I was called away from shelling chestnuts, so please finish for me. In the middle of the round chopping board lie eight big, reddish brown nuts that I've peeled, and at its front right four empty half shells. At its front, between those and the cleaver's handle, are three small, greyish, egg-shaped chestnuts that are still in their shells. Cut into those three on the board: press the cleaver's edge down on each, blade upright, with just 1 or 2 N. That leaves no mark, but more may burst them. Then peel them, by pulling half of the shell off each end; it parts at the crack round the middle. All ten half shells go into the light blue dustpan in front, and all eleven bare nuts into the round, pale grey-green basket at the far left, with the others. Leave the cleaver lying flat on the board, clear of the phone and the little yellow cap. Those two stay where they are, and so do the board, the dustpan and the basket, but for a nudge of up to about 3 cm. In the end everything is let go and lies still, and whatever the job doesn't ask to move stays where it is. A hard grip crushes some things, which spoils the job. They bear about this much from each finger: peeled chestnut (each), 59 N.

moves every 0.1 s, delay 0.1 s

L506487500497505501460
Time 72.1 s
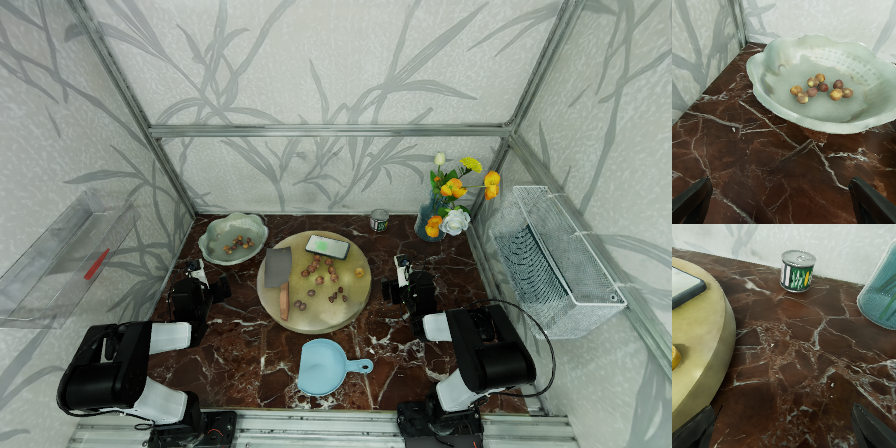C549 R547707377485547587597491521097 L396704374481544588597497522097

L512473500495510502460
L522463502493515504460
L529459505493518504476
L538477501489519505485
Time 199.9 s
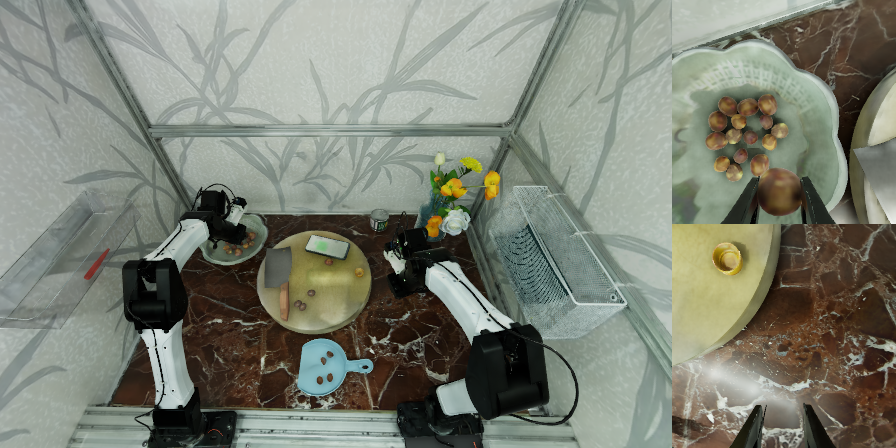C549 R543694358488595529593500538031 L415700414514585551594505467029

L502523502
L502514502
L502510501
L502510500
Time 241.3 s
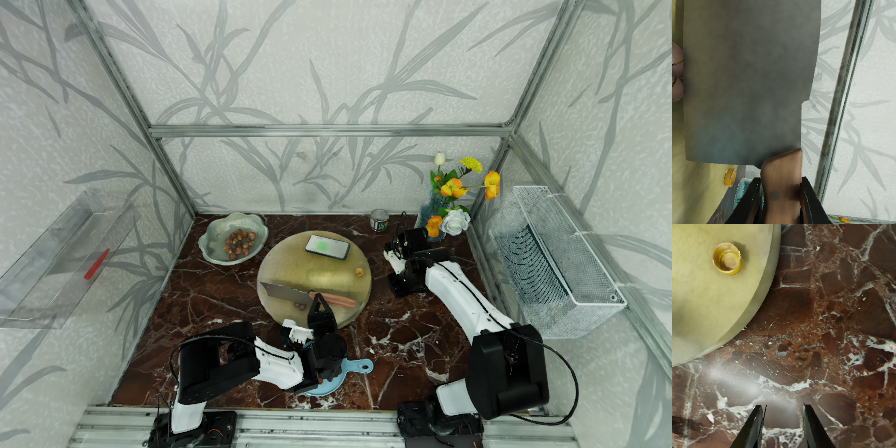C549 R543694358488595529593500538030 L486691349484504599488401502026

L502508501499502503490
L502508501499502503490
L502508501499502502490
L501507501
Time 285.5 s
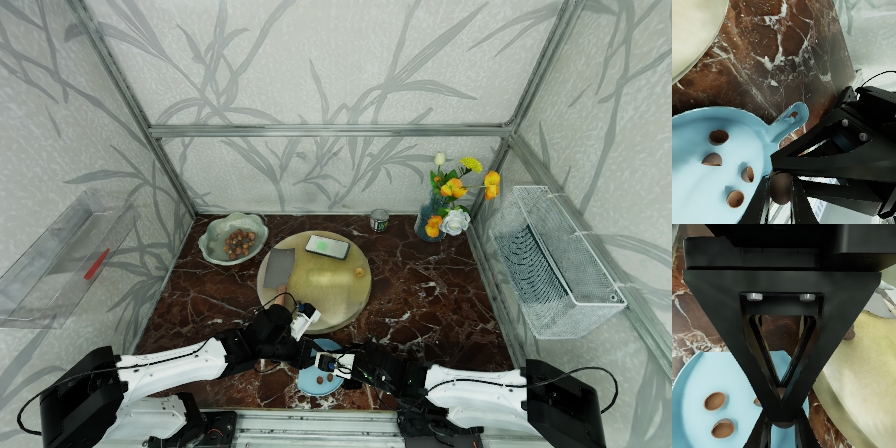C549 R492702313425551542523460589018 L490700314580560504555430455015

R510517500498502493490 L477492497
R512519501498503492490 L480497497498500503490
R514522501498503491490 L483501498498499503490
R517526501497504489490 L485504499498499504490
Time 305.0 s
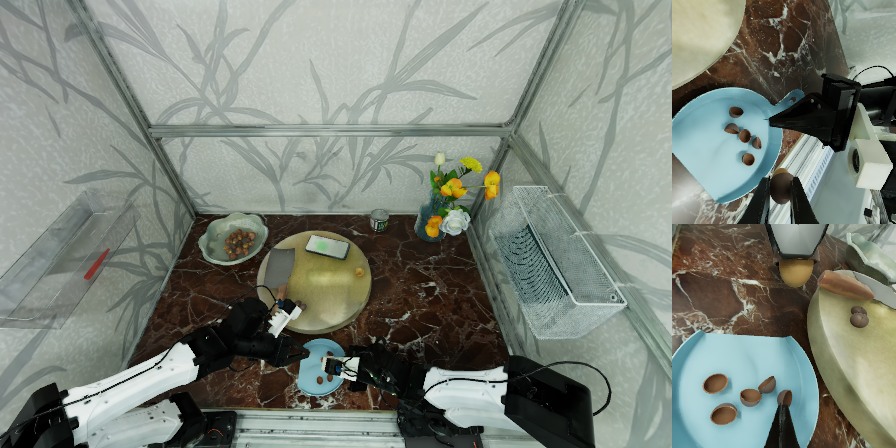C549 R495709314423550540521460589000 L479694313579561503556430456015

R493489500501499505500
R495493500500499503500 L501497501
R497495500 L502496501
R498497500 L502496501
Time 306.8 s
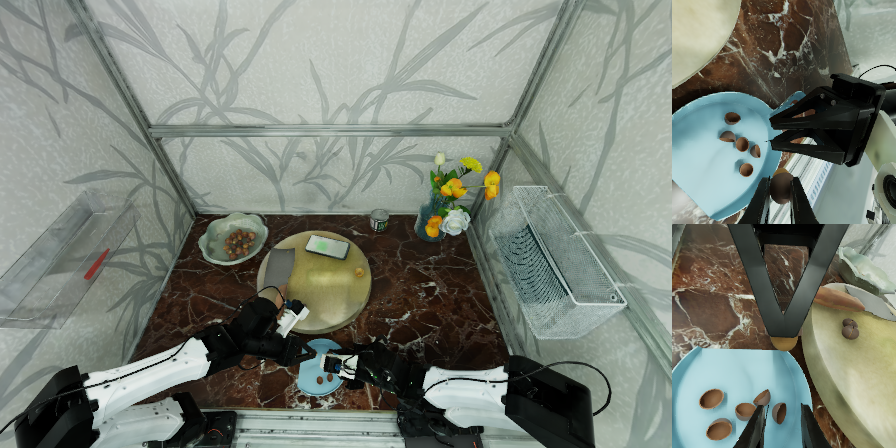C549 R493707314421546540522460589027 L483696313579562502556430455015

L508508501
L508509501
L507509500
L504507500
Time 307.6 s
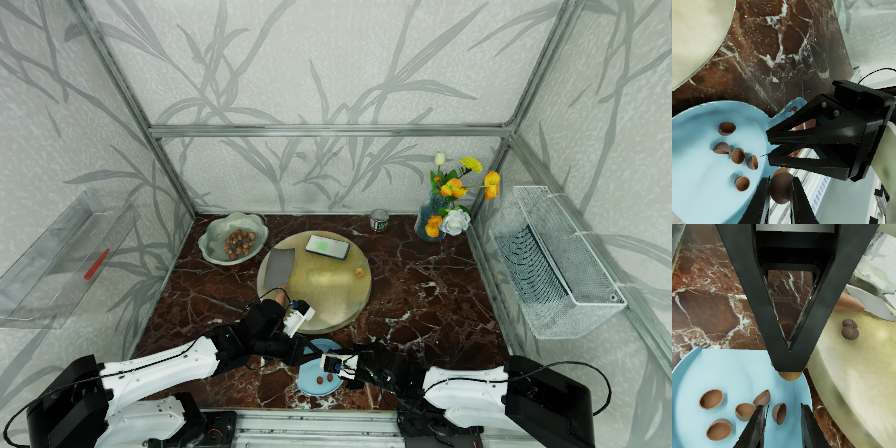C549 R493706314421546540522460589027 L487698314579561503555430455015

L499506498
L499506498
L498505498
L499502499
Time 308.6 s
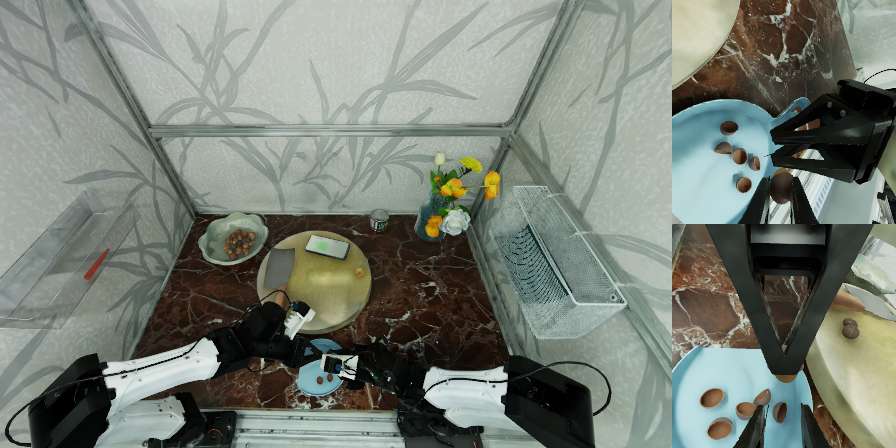C549 R494707314421546540522460589027 L488700314579562503557431455015

L507506500
L507503502
L507502502
L508504502
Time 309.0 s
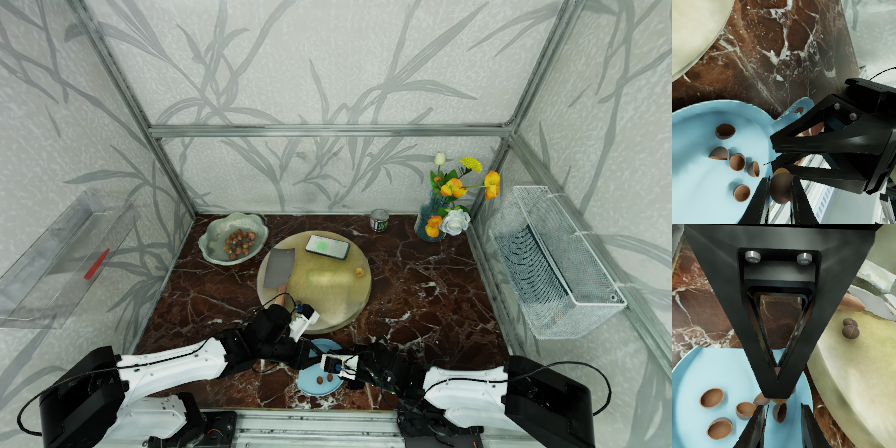C549 R494707314421546540522460589027 L490703313578562503557431455015

L508505502
L508504502
L506501502
L504499502
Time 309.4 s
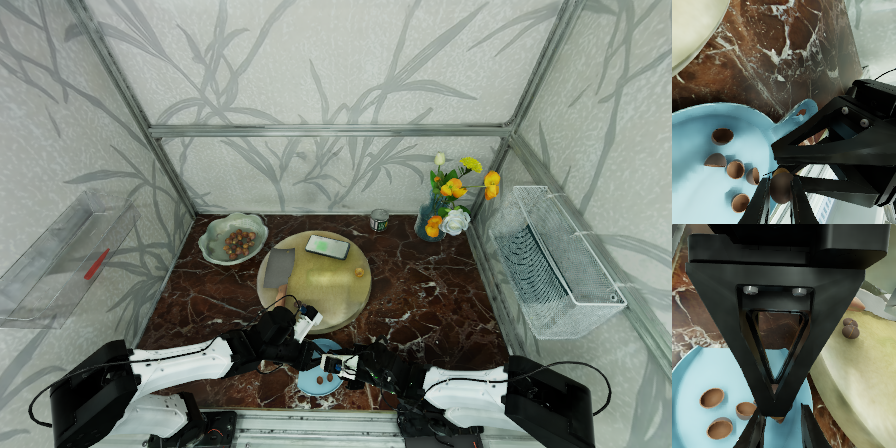C549 R494707314421546540522460589027 L492705313578562503557431456015

L503497503
L502498502
L502499502
L502498502
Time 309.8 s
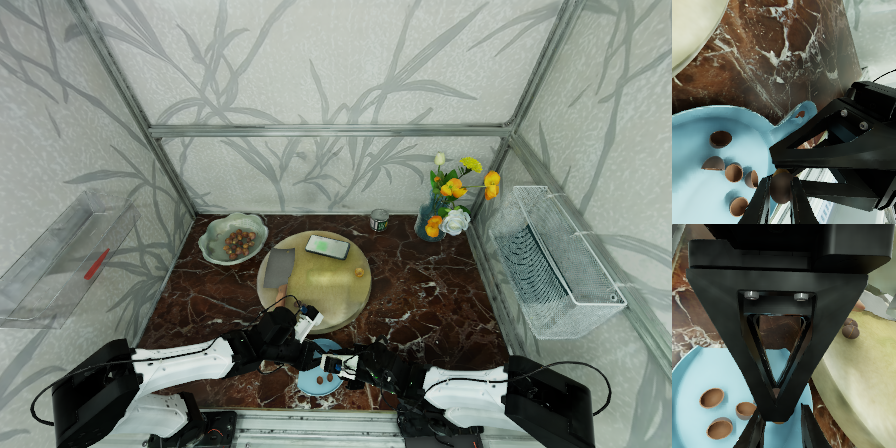C549 R494707314421546540522460589027 L492705313578562503557431455015

L501499501
L501498501
L501498501
L501498501
L501498501
L501498501
L501498501
R500500500500500499492 L501498501
R500500500500500499492 L501498501
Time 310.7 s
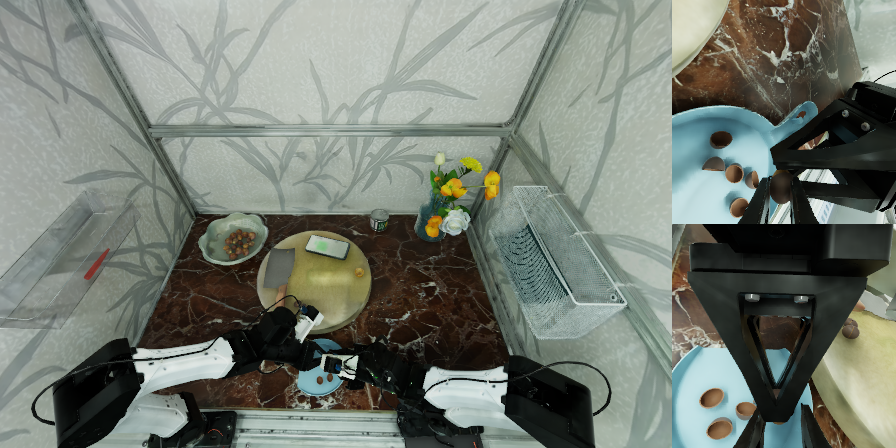C549 R494707314421546540522460589026 L492705314578562503557431456015

R500500500500500499484 L501498501
R500500501500501500486
R500499501501501500489
R499499501501500500491
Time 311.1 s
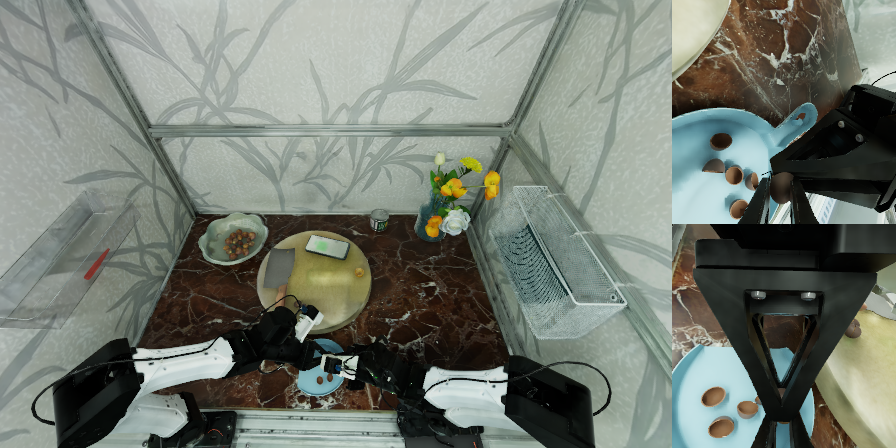C549 R494707314421547540522461589012 L492705314578562504557431455015

R499499500501500500495
R499499500500500500495
R499499500500500500495
hold
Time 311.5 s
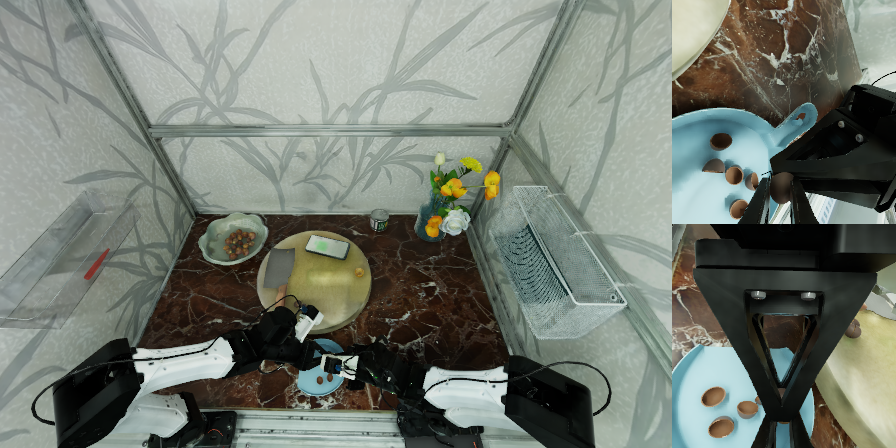C549 R494707314421547540522461589012 L492705314578562504557431455015

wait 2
L496496499
L491492499
L487489498
L484487497
R503504499 L482488496
R506510499499501496490 L480491495
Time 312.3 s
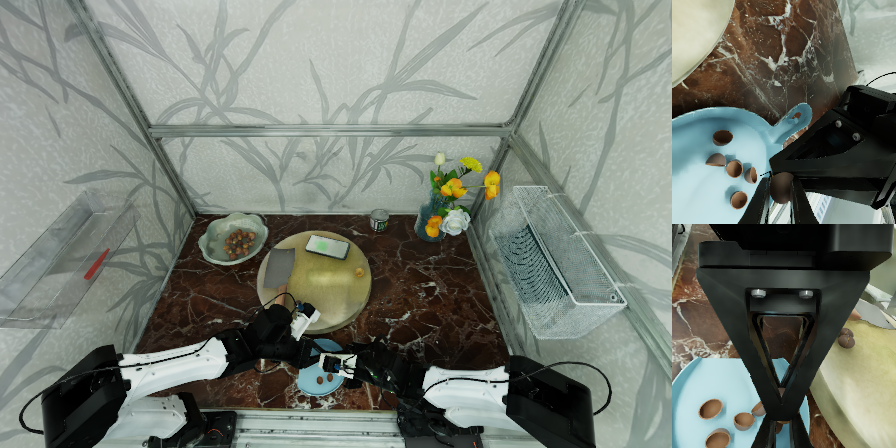C549 R492703314419543540523460589012 L490701314579561505556430455015

R508515499498501494490 L479493495
R510520499497502493490 L476495495499500503490
R512524500497503491490 L479500496498500504490
R515528501496504490490 L482505496498499505490
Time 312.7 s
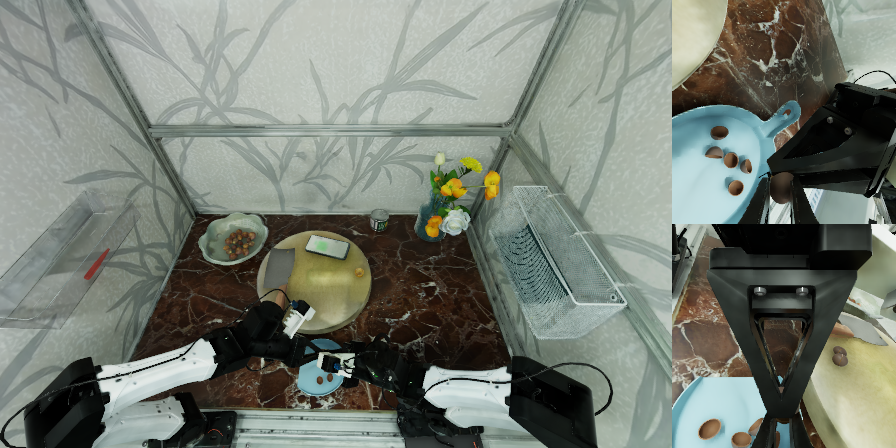C549 R489698313414535538523459588012 L487695313582558504552429453015

R517532502495505488490 L485509498497499506490
R518533502495505487490 L485510498497498506490
R518533502495505487490 L486510498497498506490
R518534502495505487490 L486510499498498505490
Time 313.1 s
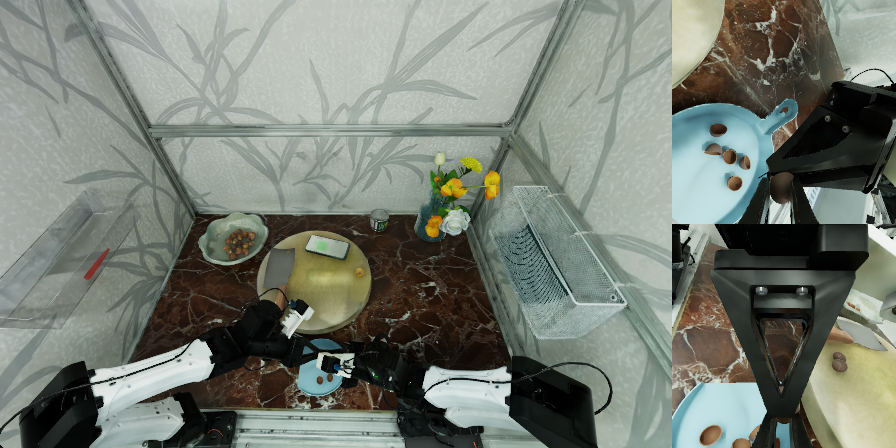C549 R488697313414535538522459588012 L487695313581558503552429453015

R518534503495505487490 L486510499498498505490
R518534503495505487490 L486510499498498505490
R518534502495505487490 L486510499498498505490
R518533503495505487490 L486510499498498505490
R518533503495505487490 L486510499498498505490
R518534503495505487490 L486510499497498505490
R518534503495505487490 L486510499498498505490
R518533503495505487490 L481506499498498505490
R518533503496506487490 L476503499498498505490
R519533503496506487490 L477504499498497505490
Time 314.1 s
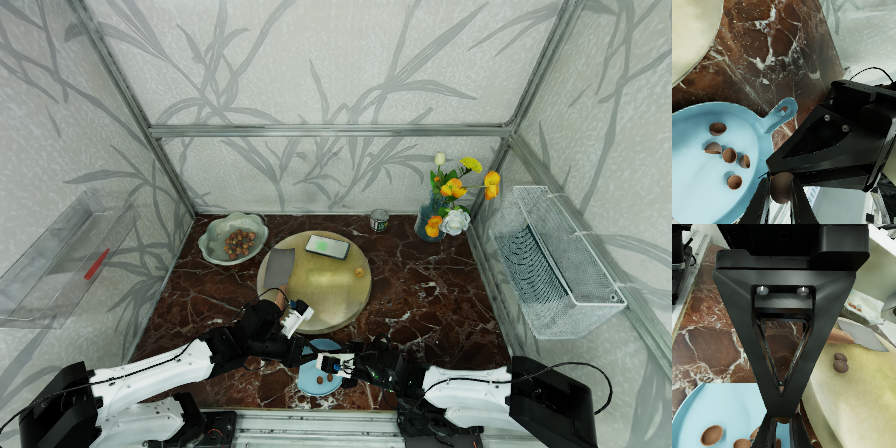C549 R488697313414534537522459589012 L487694313582557502552429453015

R521538503495506486490 L479507499497497506490
R523542504494507484490 L481512499497496507490
R524543504494507484490 L482513499497497507490
R524543504494507484490 L483512500497496507490
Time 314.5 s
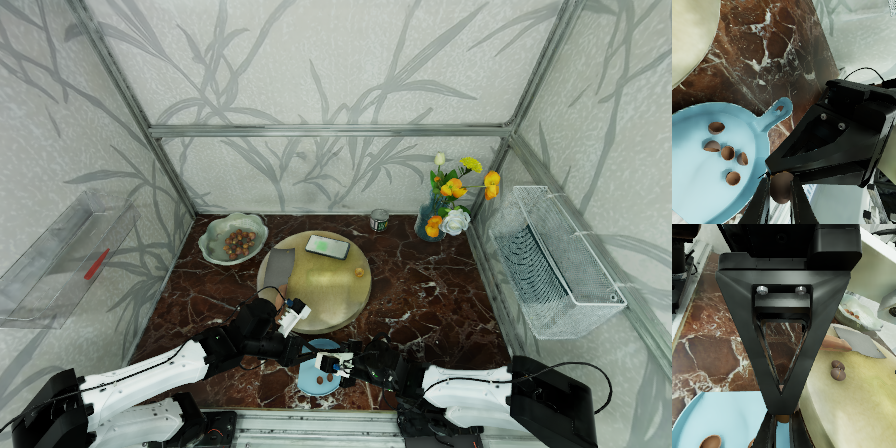C549 R487695313413532537522459588011 L486692313583556502550428452015

R524543504494507484490 L483512500497496507490
R524544504494507484490 L483512500497496507490
R524544504494507484490 L483512500497496507490
R524543504494507484490 L483512500497496507490
R524543504494507484490 L483512500497496507490
R524543504494507484490 L483512500497496507490
R524543504494507484490 L483512500497496507490
R524544504494507484490 L483512500498496507490
R524543504494507484490 L483512501498496507490
R524543504494507484490 L478508500498496507490
R524543504494507484490 L474505500498496507490
R524544504494507484490 L474505500497496507490
R526547505494508482490 L477509500497496507490
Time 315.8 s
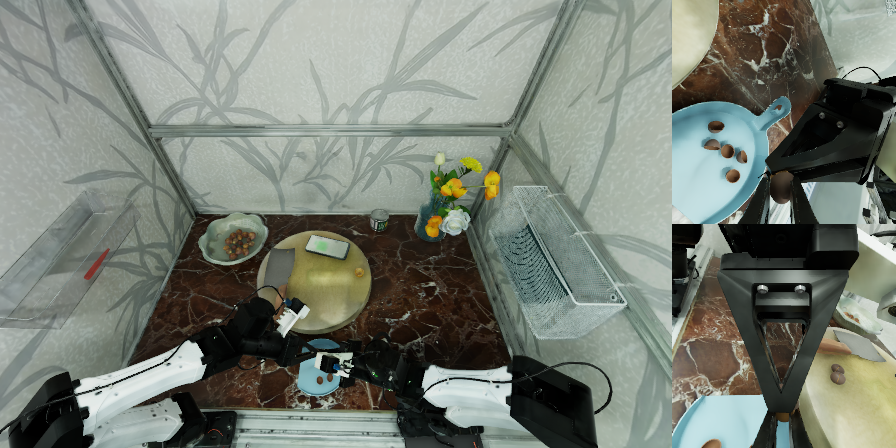C549 R486693313411529536522459588011 L484690312583555502549428451015

R528552505493508481490 L479514500496496508490
R528554505493508480490 L479515500496495508490
R528554505493508480490 L479516501496495508490
R529554505493509480490 L480516501496495509490
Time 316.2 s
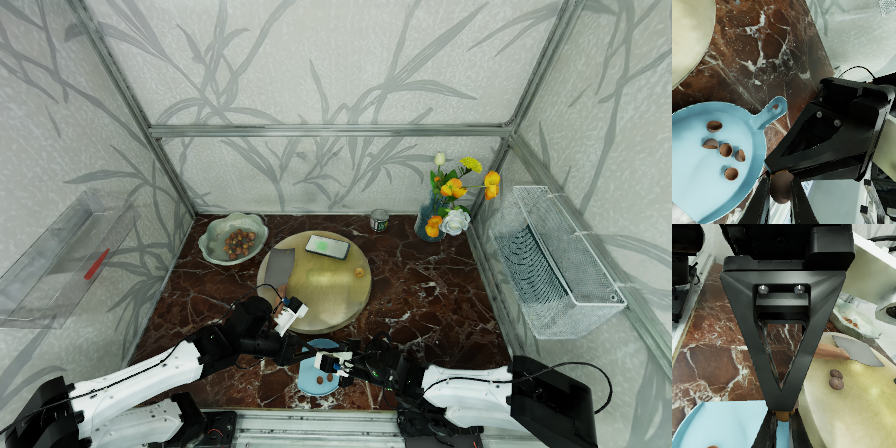C549 R486692312411528535522459588011 L484690312584555501548428450015

R529552505493509480490 L480516501497495509490
R529553505493509480490 L480516501497495509490
R529554505493509480490 L480516501497495508490
R529554505493509480490 L480516501496494508490
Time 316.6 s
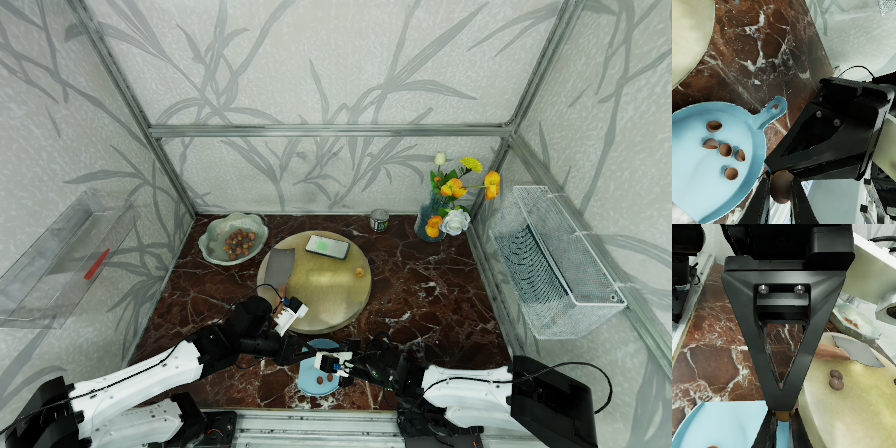C549 R486692312411528535522459588011 L484689312584555501548428450015

R529554505493509480490 L480516501496494508490
R529554505493509480490 L480516501496494509490
R529554505493509480490 L480516501496494509490
R529554505493509480490 L500500500500500500490
R529554505493509480490
R529554505493509480490 L498502500
R528552506493509480490 L497500501
R527551506493509481490 L497499501
R527551506493509481490 L497499501
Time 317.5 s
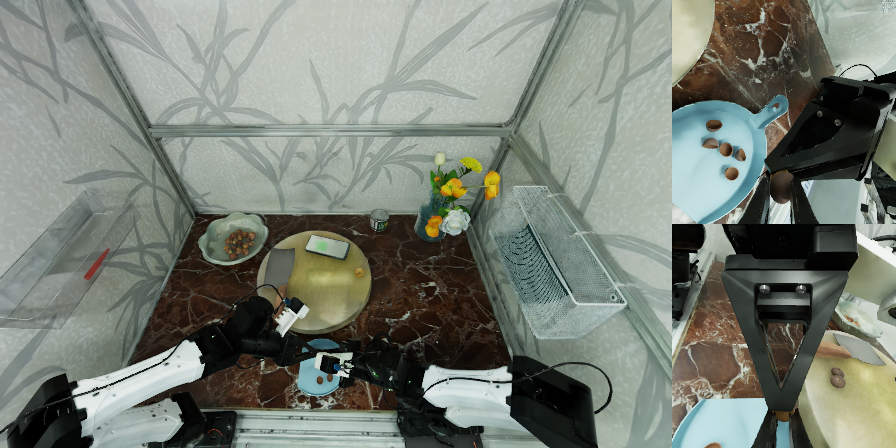C549 R486693312411529535522459589011 L484690312583555500548428450015

R520537504495507486490 L497499501
R513522503497504491490 L497499501
R507512502498502495490 L497499501
R504507501499501497490 L496499501
R501504500499500499490 L496500501
R501504500499500498517 L496500501
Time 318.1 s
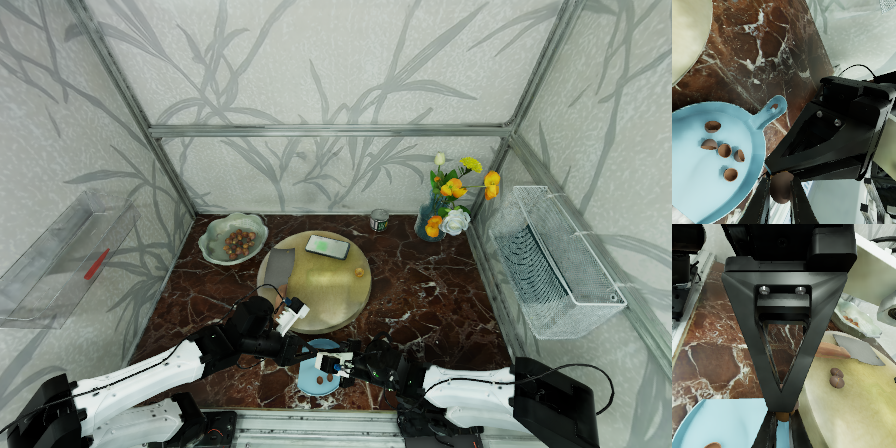C549 R486693312411529535522459588011 L485690312584555500548428450015

R501504500499500498517 L496500501
R501504501499500498514 L496500501
R499496500
R497492500501499504500 L500502501
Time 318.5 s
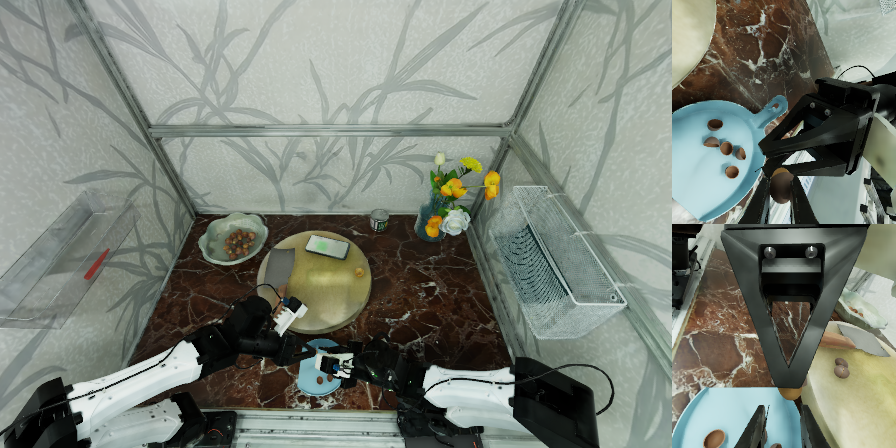C549 R488696312413534536521459589027 L484689312583555501548428451015

R496491499502499504500 L501502500
R496491499502499504500 L501502501
R497492499501499504500 L501502501
R497493499501499503500 L496499500
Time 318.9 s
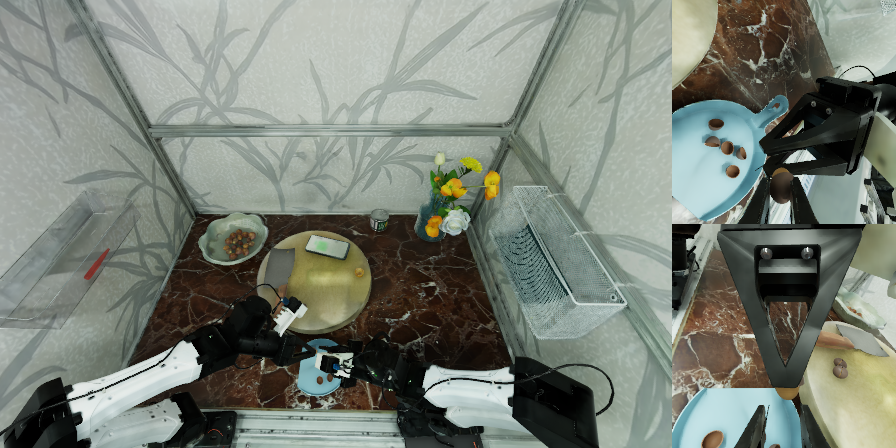C549 R487695313413533536521459589027 L483690312583555501549428451015

R498495499 L492496500
R498491501502493506500 L488493500500499493490
R498486503504486510500 L487488498501500485490
R497481503505481513500 L488487497501501479490
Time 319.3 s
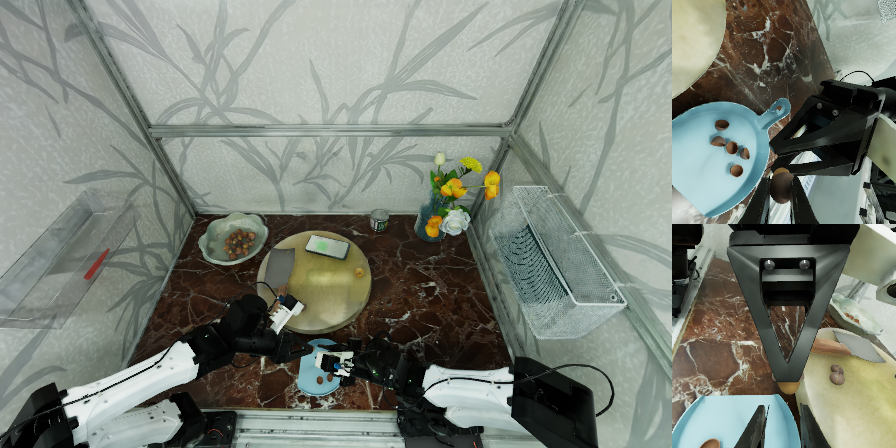C549 R487693315411528535522459589027 L480687314586551505547426452015

R495477496507475515500 L491486496500502476490
R492471491508471517500 L497480500500502474490
R493467490509470519500 L501474501502502472490
R493464489510469520500 L503471502503502471490
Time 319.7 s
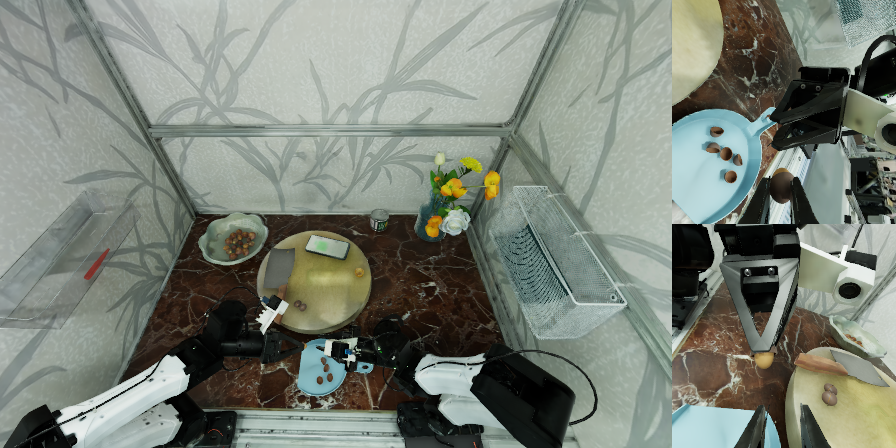C549 R487690318403516519511460591027 L477686315594533508533417455015

R492459489511469522500 L503471502504502470490
R494465488510476517500 L502476501504502478490
R497473487507484511500 L502477498505503484490
R500481488505490507500 L501477496507503489490
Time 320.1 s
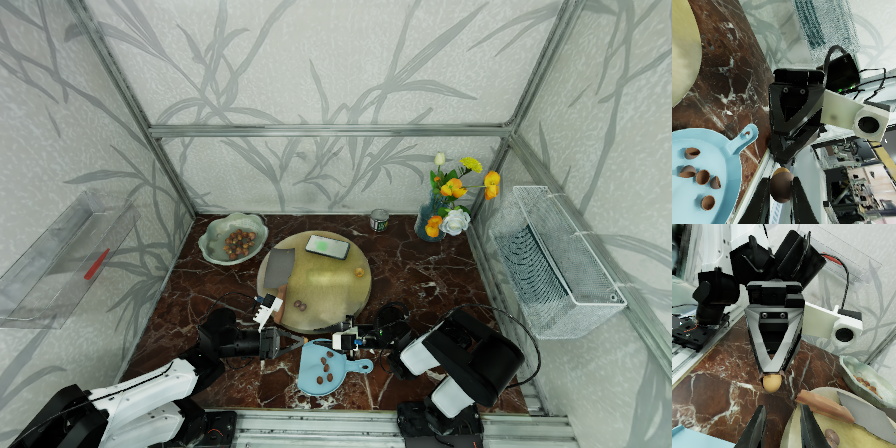C549 R485684318400501500499454589027 L478684317598515509518411457015

R500489494502495503500 L500486495505503493490
R500494498500497502500 L499495495502502497490
R499497500 L499500495
R499498501 L499503496
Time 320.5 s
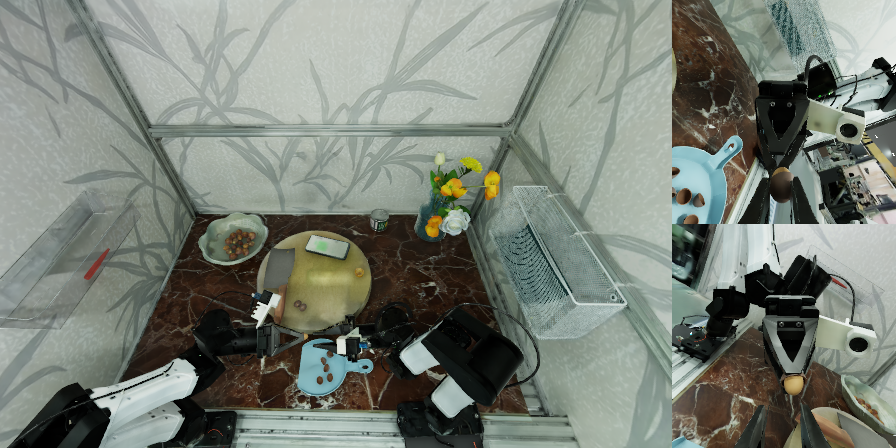C549 R485680315400496493496450587027 L478678317599507508510413452015

L499503497
R500501502 L499502498
R500502501 L500501500
R500502501
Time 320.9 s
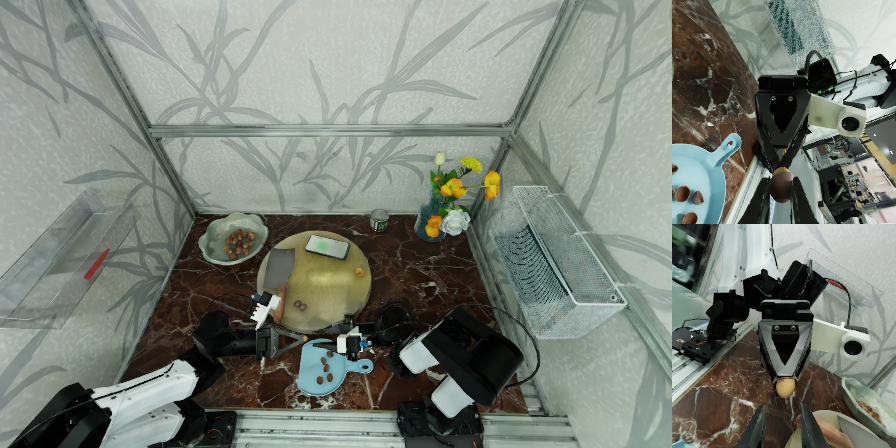C549 R485679316400495493496451587027 L478679316600507507510413452015

R500502501
R500502500
R500502500
R500502500
R500502500 L504501501
R500502500 L507501501
L510500501
L508497501
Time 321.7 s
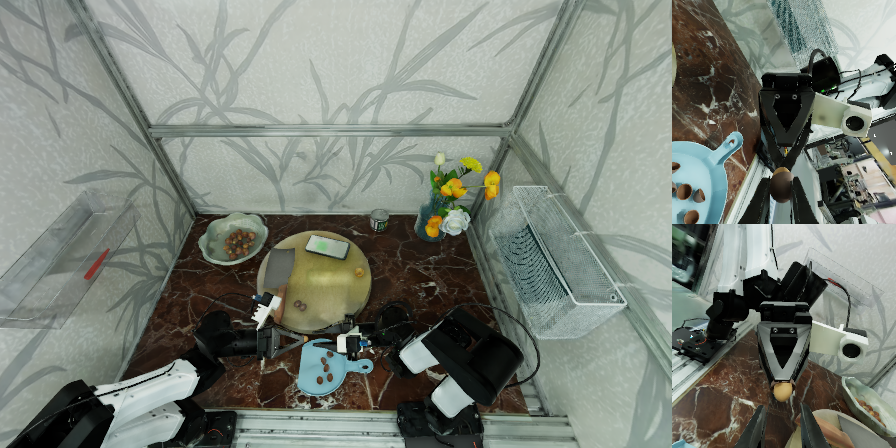C549 R485680316400496493496451587027 L478680316599508507511412454015

L509494502
L510492503503499498490
L512492503503499498490
L511490503503499498490
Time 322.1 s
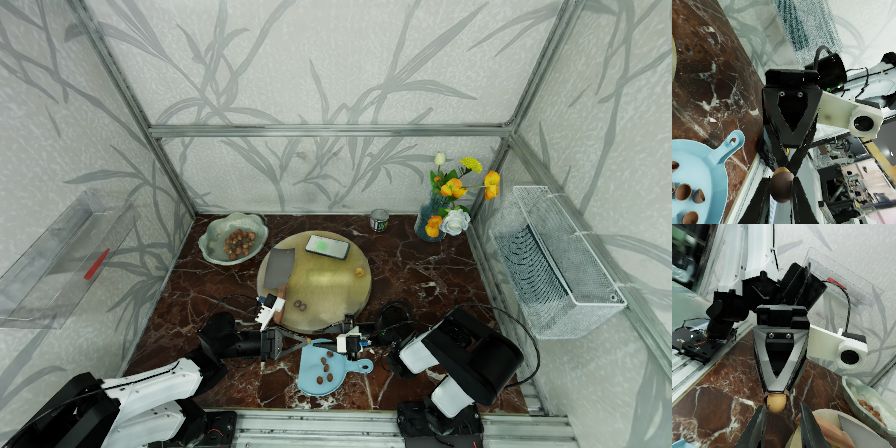C549 R485680316400496493496451587027 L480682315599510506512412455015

L508488504503499497490
L506487504503499497490
L505489504503499498490
L505490503502500498490
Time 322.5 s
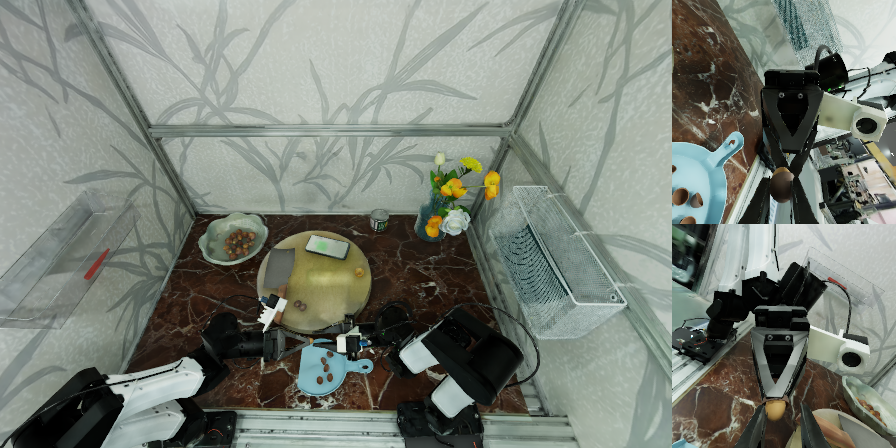C549 R485680316400496493495451587027 L481682316599509507512412454015

L505489503502500498490
L504492502
L502496501
hold
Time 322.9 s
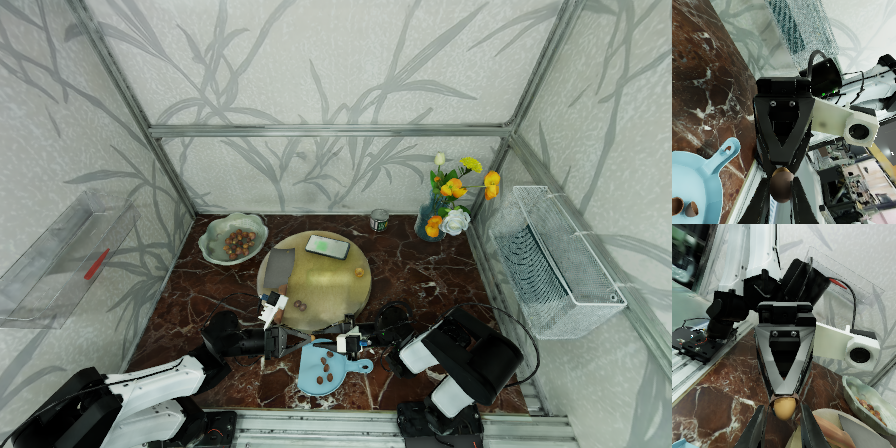C549 R485680316400496493495451587027 L482679317599508507510413452015

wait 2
L502500500
L503500499
L503500500
hold
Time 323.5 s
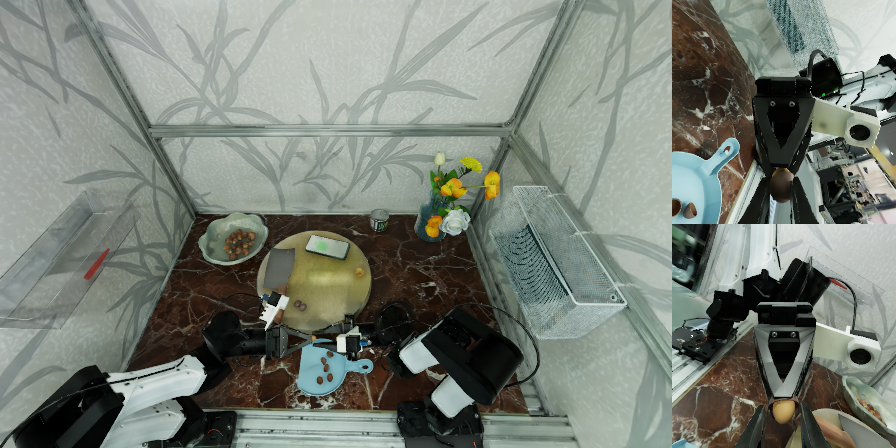C549 R485680316400496493495451587027 L483680316599508507510412453015

hold
hold
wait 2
R500500500500500500492
R500500500500500500492
